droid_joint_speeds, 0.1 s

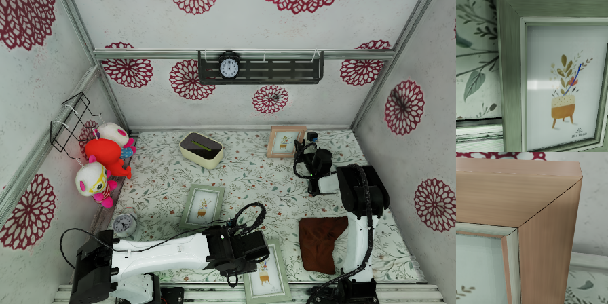R joints 4 129 63 61 -8 0, 576 -252 112, 98 18 -8, 18 -98 0, 27. L joints -77 82 59 -51 -3 -83, 79 16 112, 13 -27 -95, 10 -95 28, 44. Camera -124 59 886, 64 0 -77, 0 -100 -1

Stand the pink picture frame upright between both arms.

[0.00, 0.00, 0.00, 0.01, 0.00, 0.00, 0.52, 0.00, 0.00, 0.00, 0.00, 0.00, 0.01, 0.51]
